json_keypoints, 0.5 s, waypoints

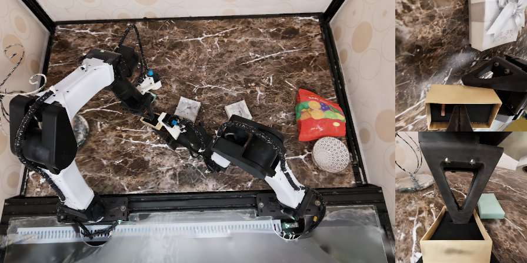R 273 105 52, 53 83 -17, 84 -54 -1, 46. L 293 130 82, -28 -38 -88, -38 -80 47, 1. Camera 4 -27 811, 30 0 -95, -3 -100 -1
{"right": {"points": [209.2, 5.0, 72.9, 245.0, 122.5, 52.6, 300.5, 87.0, 52.2]}, "left": {"points": [325.8, 176.0, 187.2, 288.5, 121.5, 86.4, 296.5, 138.3, 76.6]}}

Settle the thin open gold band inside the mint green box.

{"right": {"points": [205.9, 0.7, 64.0, 242.1, 116.1, 35.9, 295.9, 81.5, 35.7]}, "left": {"points": [330.1, 185.7, 203.4, 294.7, 130.4, 102.5, 302.0, 146.5, 93.1]}}
